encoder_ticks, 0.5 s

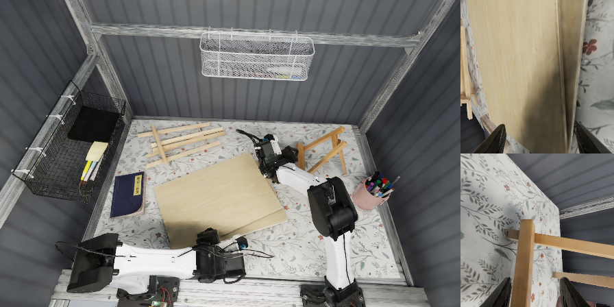R joints 28 123 85 -13 61 -18, 501 -197 103, 67 -63 -40, 0 -55 84, 45. L joints -81 79 45 -51 -42 -6, 146 101 88, 66 4 -75, -71 -28 -65, 60. Camera -91 33 953, 57 2 -82, 5 -100 1
2371,3452,3020,1894,2741,1846,45,1124,2946,2563,1464,1567,1975,60

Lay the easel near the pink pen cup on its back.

2388,3491,2982,1944,2806,1821,46,1124,2946,2563,1464,1567,1975,60
